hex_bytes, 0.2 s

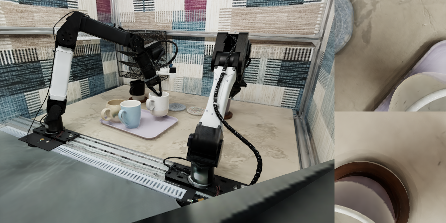R 295 307 931, -6 96 29, 98 0 18, 6. L -37 278 903, 40 92 6, 15 0 -99, 9. Camera 395, 0 38 93, 100 0 0

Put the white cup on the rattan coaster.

800800800800800800FFF7FC7FD807800800800FFF
